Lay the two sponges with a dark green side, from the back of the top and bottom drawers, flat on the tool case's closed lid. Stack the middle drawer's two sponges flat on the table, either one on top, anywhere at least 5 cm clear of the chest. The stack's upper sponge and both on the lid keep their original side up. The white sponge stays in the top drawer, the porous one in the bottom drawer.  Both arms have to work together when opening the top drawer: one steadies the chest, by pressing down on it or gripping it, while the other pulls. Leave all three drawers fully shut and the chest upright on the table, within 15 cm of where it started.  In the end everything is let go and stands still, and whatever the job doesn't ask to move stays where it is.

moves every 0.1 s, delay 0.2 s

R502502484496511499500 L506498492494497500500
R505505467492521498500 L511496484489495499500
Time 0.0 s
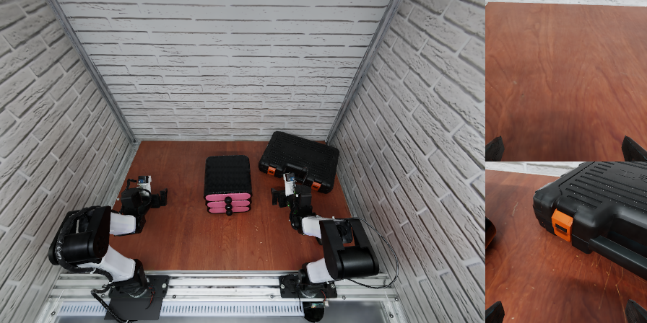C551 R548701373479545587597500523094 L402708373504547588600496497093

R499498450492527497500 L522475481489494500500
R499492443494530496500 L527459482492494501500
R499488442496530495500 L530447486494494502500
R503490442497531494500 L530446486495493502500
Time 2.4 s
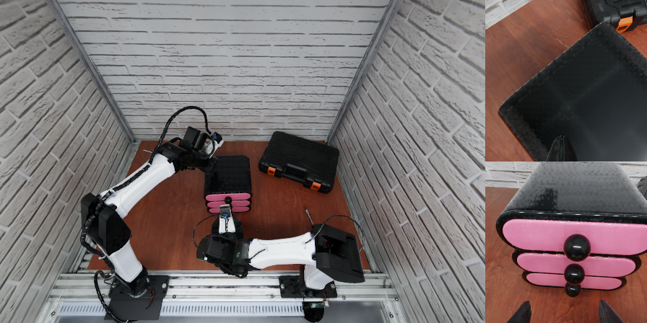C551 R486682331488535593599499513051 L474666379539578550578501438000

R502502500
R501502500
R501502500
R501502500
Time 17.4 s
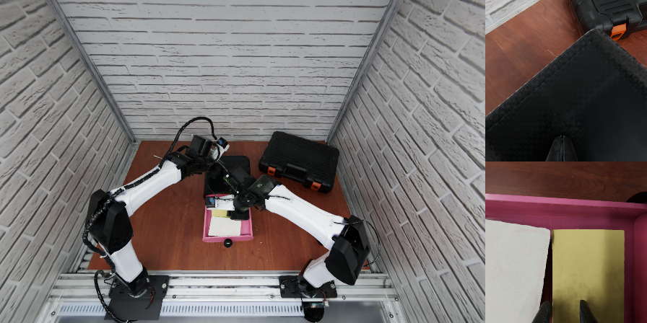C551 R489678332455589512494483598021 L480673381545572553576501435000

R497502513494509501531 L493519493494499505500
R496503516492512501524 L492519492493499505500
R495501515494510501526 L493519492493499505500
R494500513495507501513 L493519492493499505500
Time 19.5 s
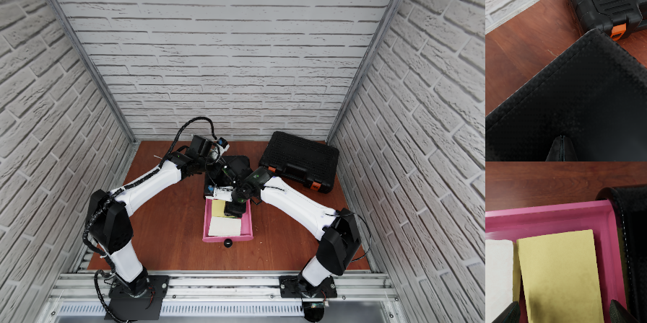C551 R487677338456589513508490599068 L480673381545572553576501435000

R498519501 L493518493494499505500
R498518501 L493519493494499505500
R499518500 L493519492493499505500
R501518498500499499500 L493519492493499505500
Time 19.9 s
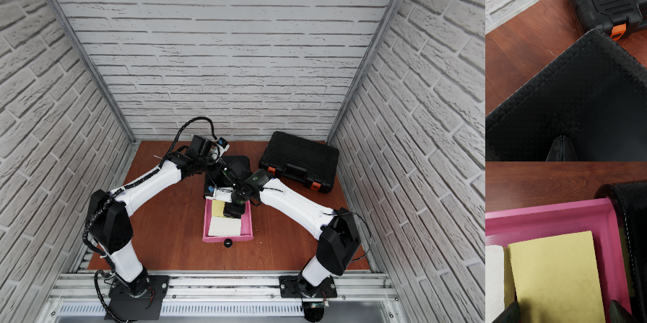C551 R487681339456589513510490599068 L480673381545572553576501435000

R502513498 L493519492493499505500
R501508499 L493519492493499505500
R500507498 L493519493493499505500
R500507498 L493518493494499505500
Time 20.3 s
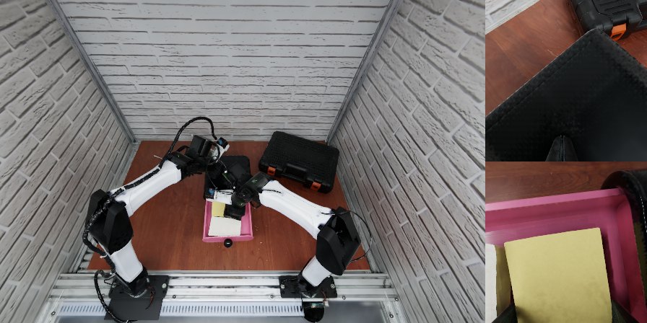C551 R487684338456589513510491599068 L480673381545572553576501435000

R500507498 L493518493494499505500
R500505499 L493518493494499505500
R500503499 L493519492493499505500
L493519492493499505500
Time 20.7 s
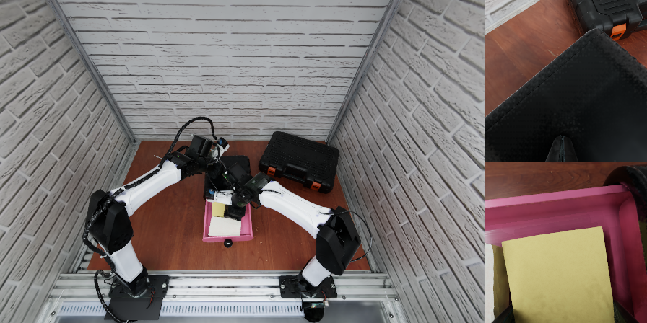C551 R487685338456589513510491599068 L480673381545572553576501435000

L493519492493499505500
L493518493494499505500
L493518493494499505500
L493518493494499505500
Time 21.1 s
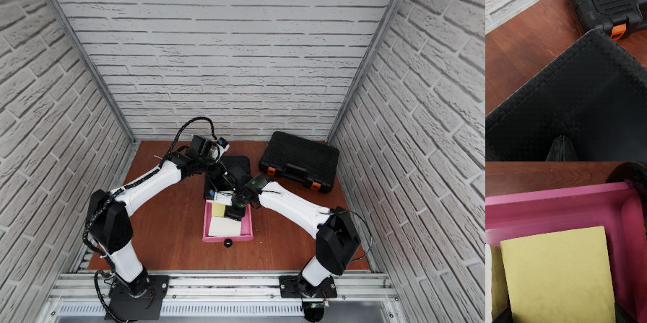C551 R487686338456589513509491599068 L480673381545572553576501435000

R500499500501500499479 L493519492493499505500
R500499500501500499479 L493519492493499505500
R501499500500500499486 L493519492493499505500
R501499501500501500487 L493519492493499505500
R501499501500501500487 L493518493494499505500
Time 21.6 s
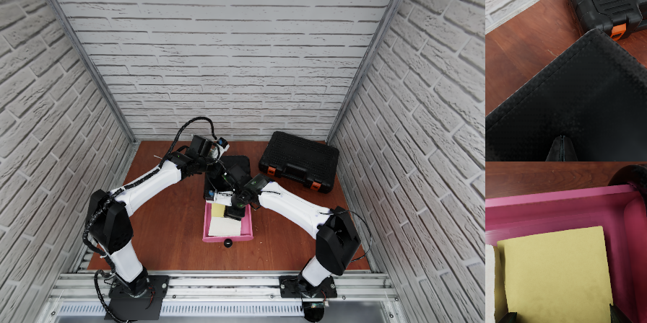C551 R487686338456589512509490599061 L480673381545572553576501435000

R503497501500501499490 L493518493494499505500
R504495501499500498490 L493518493494499505500
R505489500 L493519492493499505500
R505482500498501498490 L493519492493499505500
R503477499 L493519492493499505500
R503475498 L493518493494499505500
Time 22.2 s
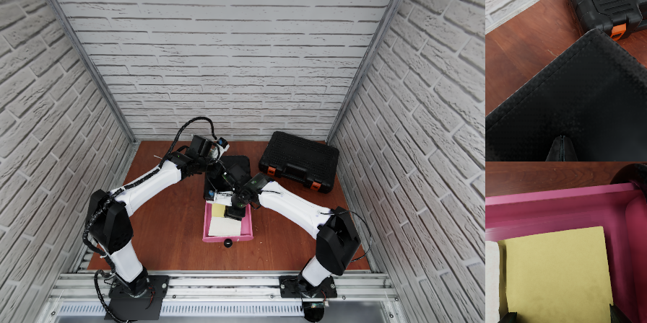C551 R488684337457590511508491599061 L480673381545572553576501435000

R504477497 L493518493494499505500
R505479497499502499490 L493518493494499505500
R512478493499499498490 L493519492493499505500
R518476489498497498490 L493519492493499505500
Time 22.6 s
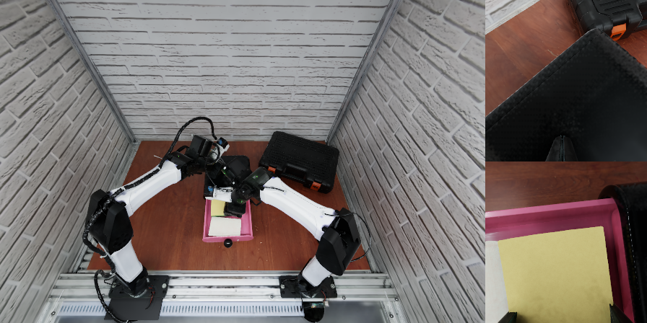C551 R488677337457590511508491599061 L480673381545572553576501435000

R524471495500499500490 L493519492493499505500
R527465503503502503490 L493519492493499505500
R520471505503502505490 L493518492493499505500
R510479501502501504490 L493518493494499505500
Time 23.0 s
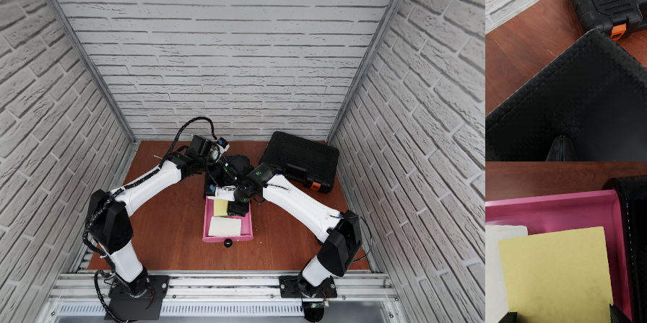C551 R493672336460591511508491599061 L480673381545572553576501435000

R502488497500499503490 L493518493494499504500
R499491496499499503490 L493518493494499504500
R498490497500499503490 L493519492493499505500
R498490497500499503490 L492519492493499505500
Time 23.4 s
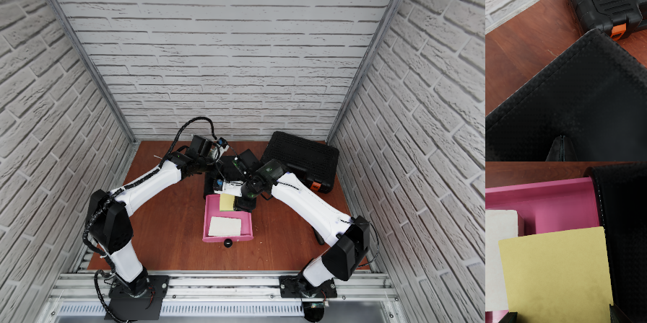C551 R496669338459590514510490599061 L480673381545572553576501435000

R498491498500499503490 L492519492493499505500
R499493498 L493519492493499505500
R500496499 L492519493494499505500
R500497499 L492519493494499505500
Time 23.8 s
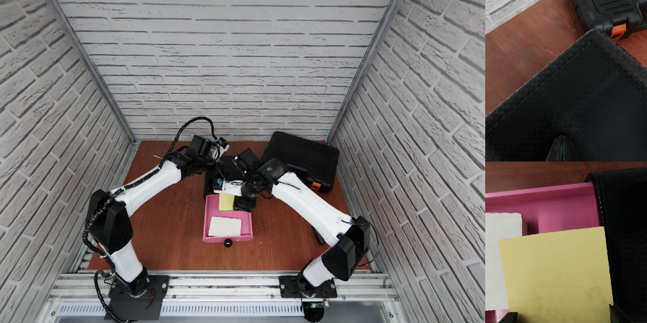C551 R496667337457590513509490599061 L480673381545572553576501435000

L493519493494499505500
L492519492493499505500
L492519492493499505500
L492519492493499505500
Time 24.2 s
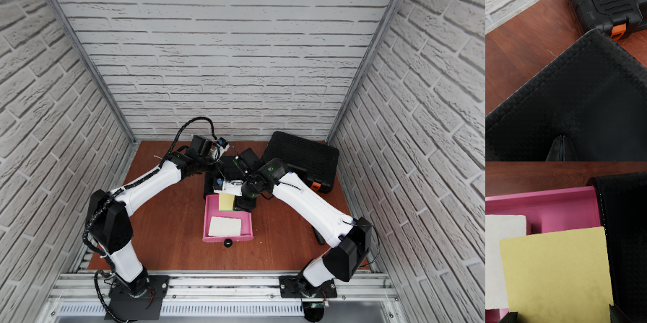C551 R496666337456589512509490599060 L480673381545572553576501435000

R516502497500497500490 L488511487491499507500
R531503492500494500490 L483504482488500508500
R554507487500493500490 L478484480491501511500
R569513482498492499490 L475467480496502512500
R575517487498495499490 L473462469510506515500
R574518493498498499490 L471461460523510518500
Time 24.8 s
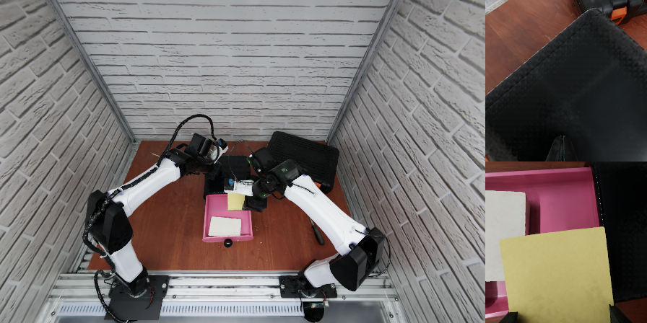C551 R510665336454588514508488599060 L477673376539581544575500433000

R568520515498510499490 L466468440527513521500
R564520534498521499490 L468470433527514522500
R555520553498533500490 L467474437527512522500
R550521566497542501490 L464480439526509523500
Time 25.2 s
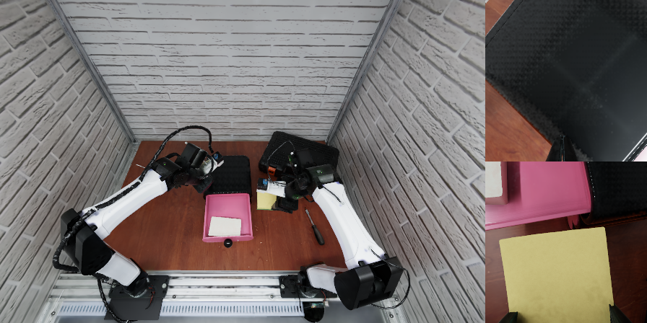C551 R535667341458588523522486597060 L467669355528582550562525425000

R546520572498546502490 L469484441525506522500
R547517574499549501490 L476484441525503520500
R549514573501550500490 L494485445524502515500
R549513571501551499490 L505488447522500511500
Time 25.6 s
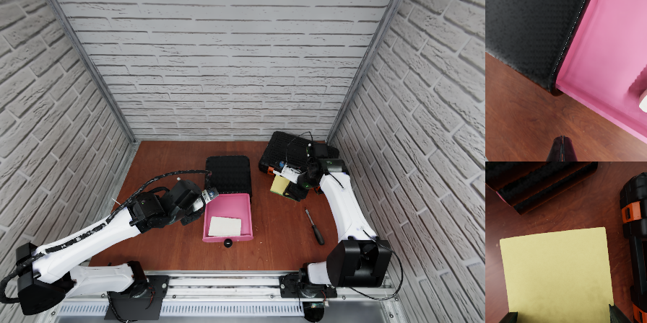C551 R549673359468588534559490580060 L461668330520576562537552423000

R550515568500551499490 L521492450520500508500
R551516566500551499490 L532494450518500507500
R553518564499552499490 L544504461513501497500
R553519562499552498490 L550515471509501489500
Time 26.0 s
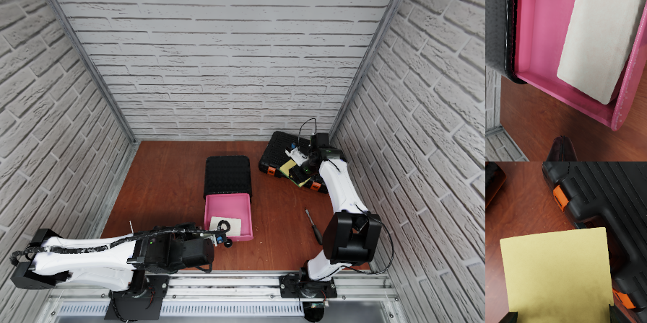C551 R562676379486589544588491547060 L468672308514569570512569429000

R553521558497552498490 L530522491505499490500
R554524554495552497490 L516524501504499495500
R554526551493550497490 L507511505504499495500
R553530547492548497490 L508498504503499493500
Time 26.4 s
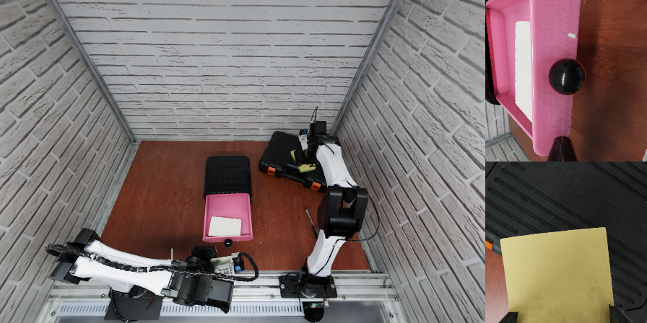C551 R574679400506589545600492503060 L477682300515566573507573432000

R542537543497535497490 L510490503503499492500
R532544538502523497490 L510488504503499492500
R520549519500512497490 L508488504503499493500
R513544515502506497490 L508488504503499493500
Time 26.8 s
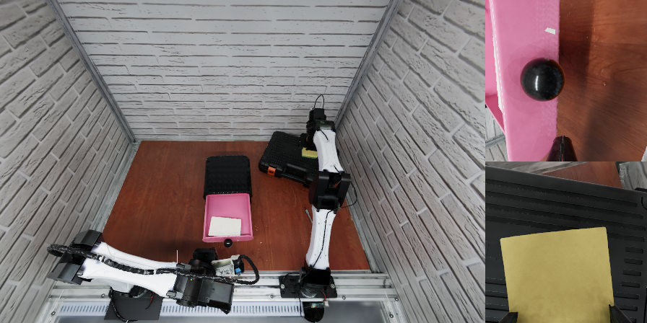C551 R585685418520589541595493469060 L477685300515566573507573432000

R511537508500504497490 L507489503503499494500
R510532501498504497490 L506490503502499495500
R509517501499504497490 L504492502501499496500
R509516499499504497490 L503494501500499497500
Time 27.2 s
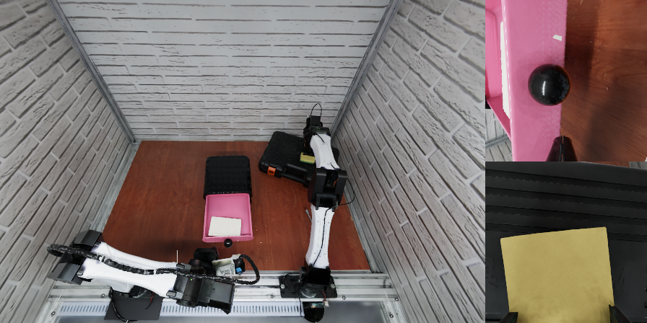C551 R586695420521590539594493467060 L478684301516564575509575434000

R509513498499504497490 L501496500
R509513498498504497490 L500498500
R509508499499504497533
R509506500500504496533
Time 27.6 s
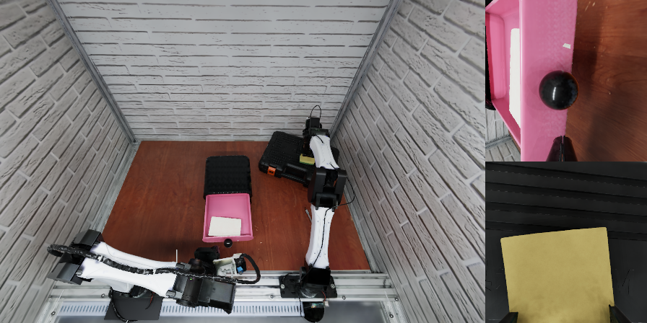C551 R586698419521590538594492467060 L479682301518563575512575435000

R509506500500504496523
R509506500500504496500
R508507500500503497500
R506507500499502498500
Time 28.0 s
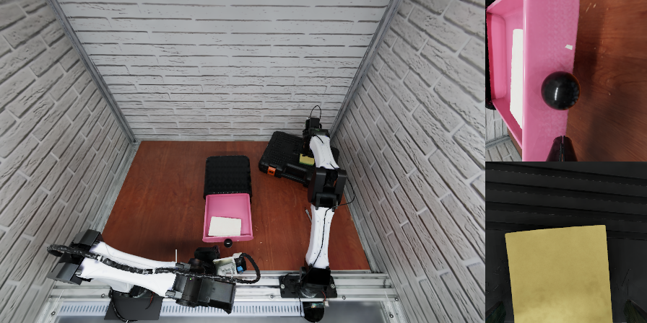C551 R587698419522590538594491466091 L479682301518563575512575434000

R504505500
R503503500
R501503501
R500503501
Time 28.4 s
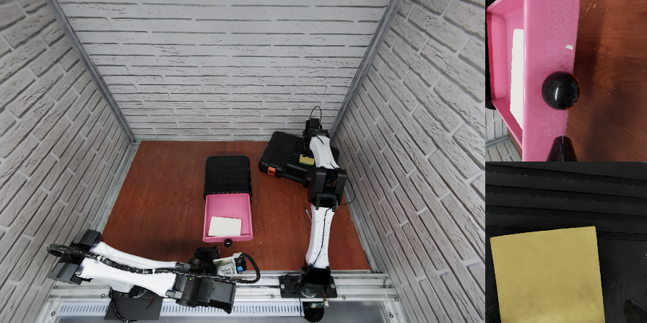C551 R588698419525589538593489464091 L479682301518563575512575434000

R500503501
R499503501
R499503501
R499502501
hold
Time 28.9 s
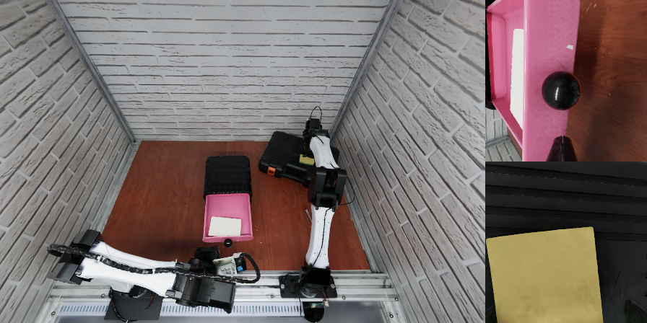C551 R588699419525589537593489464091 L479682301518563575512575434000

hold
hold
hold
R498496494497500501500 L503500506500502500500
